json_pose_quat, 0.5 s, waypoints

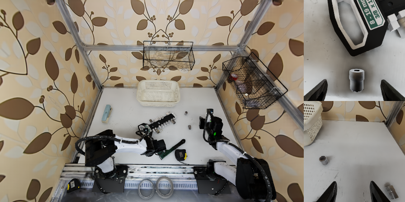R 329 -316 116, 89 -6 -45, -4 -100 6, 48. L 162 88 36, 48 11 -87, 17 -98 -3, 81. Camera -137 43 890, 62 2 -78, 1 -100 -1
{"right": {"position": [0.329, -0.316, 0.116], "rotation": [0.035, 0.851, -0.004, 0.524], "gripper": 0.048}, "left": {"position": [0.162, 0.088, 0.036], "rotation": [0.036, -0.964, -0.080, -0.252], "gripper": 0.081}}

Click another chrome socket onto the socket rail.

{"right": {"position": [0.296, -0.332, 0.093], "rotation": [0.031, 0.953, 0.056, 0.295], "gripper": 0.047}, "left": {"position": [0.222, 0.058, 0.078], "rotation": [0.001, -0.974, -0.194, -0.118], "gripper": 0.082}}
